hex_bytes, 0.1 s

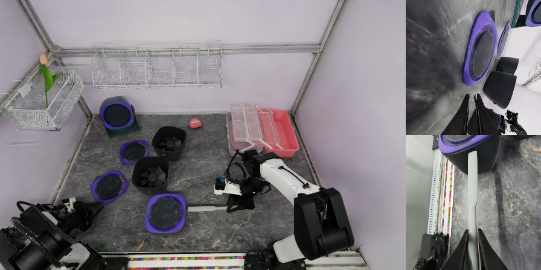R 91 756 292, -57 77 -29, -2 34 94, 13. L -413 824 325, 43 57 70, 21 -82 54, 7. Camera 855, -1 77 64, 100 1 0

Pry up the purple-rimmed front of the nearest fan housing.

800800800800800800FFF78A8358077C778F8B9F06
